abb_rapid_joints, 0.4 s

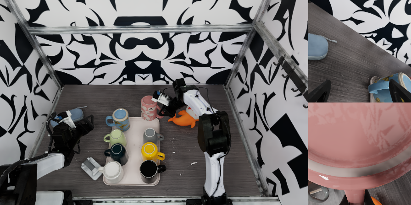R joints 13 122 103 -56 -34 -51, 435 -108 109, 8 60 -80, 94 -32 -14, 15. L joints 1 78 22 39 7 -33, 381 285 123, 94 -13 -33, 8 -83 55, 94. Camera -118 -64 897, 62 -1 -78, -1 -100 0
T_ROB_R: MoveAbsJ [13.3,122.0,102.6,-56.0,-34.1,-51.2], vmax, fine, tool0;
T_ROB_R: g_MoveTo 15.4;
T_ROB_L: MoveAbsJ [1.1,78.3,22.0,38.5,7.3,-33.0], vmax, fine, tool0;
T_ROB_L: g_MoveTo 94.0;

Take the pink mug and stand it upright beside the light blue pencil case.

T_ROB_R: MoveAbsJ [14.2,113.8,96.2,-42.7,-41.4,-31.3], vmax, fine, tool0;
T_ROB_R: g_MoveTo 0.0;
T_ROB_L: MoveAbsJ [0.2,76.3,24.4,39.4,13.6,-42.0], vmax, fine, tool0;
